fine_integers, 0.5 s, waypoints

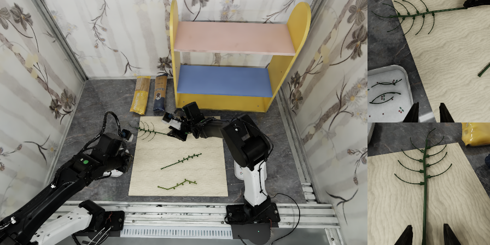R 377 14 43, 23 74 -63, 96 -28 2, 33. L 218 183 121, 47 -23 -85, -42 -91 1, 24. Camera -123 -50 894, 54 0 -84, -4 -100 -3
37687,1408,4264,-19566,-14772,-9532,3281,21849,18255,12085,28406,-6227,8031,2394

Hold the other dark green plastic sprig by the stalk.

36882,1187,1015,-19368,-14929,-9446,3286,21849,18255,12085,28423,-6227,8046,2446
